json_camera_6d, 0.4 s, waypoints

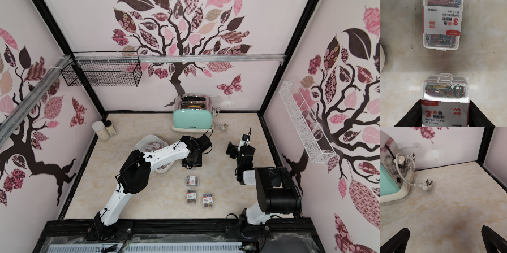R 270 102 938, 12 -49 87, 99 17 -4, 93. L 10 203 921, 2 48 88, 100 1 -2, 50. Camera 899, -1 -64 -77
{"right": {"position": [0.270, 0.102, 0.938], "rotation": [0.125, -0.857, -0.499, 0.985, 0.167, -0.040], "gripper": 0.093}, "left": {"position": [0.010, 0.203, 0.921], "rotation": [0.017, -0.878, 0.478, 1.000, 0.007, -0.023], "gripper": 0.050}}

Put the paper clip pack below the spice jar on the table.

{"right": {"position": [0.270, 0.102, 0.938], "rotation": [0.125, -0.857, -0.499, 0.985, 0.167, -0.040], "gripper": 0.093}, "left": {"position": [0.006, 0.230, 0.955], "rotation": [-0.011, -0.883, 0.469, 1.000, -0.004, 0.017], "gripper": 0.037}}
